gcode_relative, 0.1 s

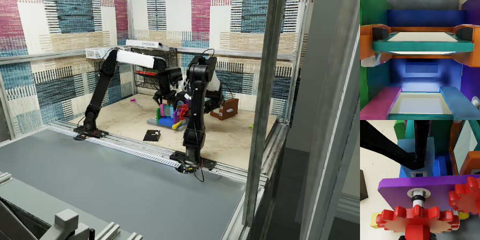R 272 -136 94, -3 87 -49, 99 -2 -10, 20. L 273 -18 125, 25 -1 -97, -3 -100 0, 87. Camera -864 -705 576, 82 44 -37, 47 -88 0

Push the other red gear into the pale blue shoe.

T1 G91 G1 X-0.4 Y-0.1 Z-0.1 A0.0 B0.0 C0.0 S5.6
T2 G91 G1 X0.0 Y0.0 Z0.0 A0.0 B0.0 C0.0 S73.8
